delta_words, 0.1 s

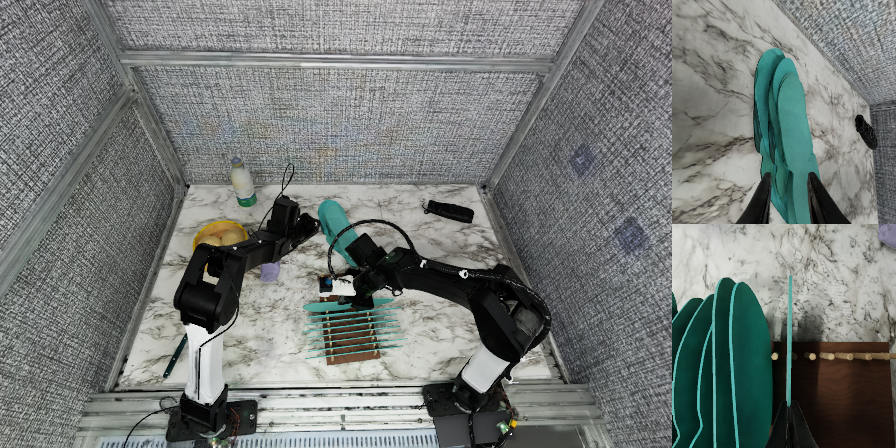R 38 824 374, -51 86 -4, -12 -3 99, 2. L -47 814 624, 48 56 67, 69 -72 11, 25. Camera 896, 2 79 61, 100 -3 0

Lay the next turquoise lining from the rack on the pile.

R right 5 down 2 near 3 tipnear 2 tipright 1 close 2 L left 42 up 32 near 49 tipaway 13 cw 19 tipleft 14 open 1
